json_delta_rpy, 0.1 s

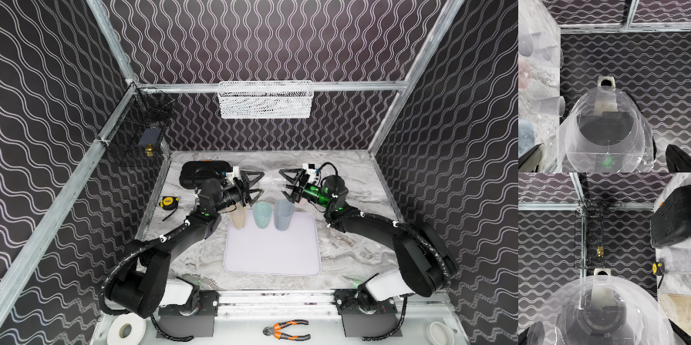R 347 -23 266, 50 87 2, 2 1 -100, 84. L 330 55 269, 48 -88 -1, 1 -1 100, 93. Camera -123 58 881, 63 0 -77, -1 -100 -1

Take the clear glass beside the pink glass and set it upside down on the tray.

{"right": {"grip": 0.85}, "left": {"position": {"x": 1.2, "y": -2.2, "z": 0.0}, "grip": 1.00}}
